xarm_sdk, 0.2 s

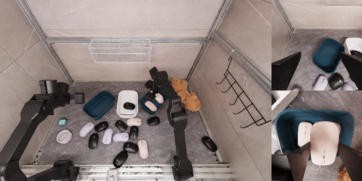R 483 -212 125, 20 -5 -98, 72 -67 18, 51. L 356 305 283, 76 -1 -65, 0 -100 1, 86. Camera -48 -56 803, 65 -1 -76, -1 -100 0
right.set_servo_cartesian([483.3, -212.1, 125.4, 169.7, -5.8, 48.0])
right.set_gripper_position(502)
left.set_servo_cartesian([355.9, 305.2, 282.9, 179.1, -49.1, 0.4])
left.set_gripper_position(850)

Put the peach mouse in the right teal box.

right.set_servo_cartesian([486.5, -224.1, 127.5, 169.5, -5.8, 47.5])
right.set_gripper_position(402)
left.set_servo_cartesian([355.9, 305.2, 282.9, 179.1, -49.2, 0.4])
